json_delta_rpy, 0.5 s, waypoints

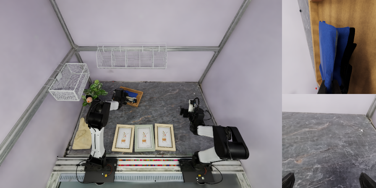R 387 -321 99, 92 -3 -38, -2 -100 3, 91. L 537 176 54, 78 -26 -57, -55 18 -82, 9. Camera -108 58 882, 63 -1 -78, 0 -100 1

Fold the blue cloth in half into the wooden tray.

{"right": {"position": {"x": 0.0, "y": 0.0, "z": 0.1}}, "left": {"position": {"x": -9.1, "y": 5.7, "z": -7.8}, "rotation": {"roll": 0.5, "pitch": 1.0, "yaw": -0.3}, "grip": 0.00}}
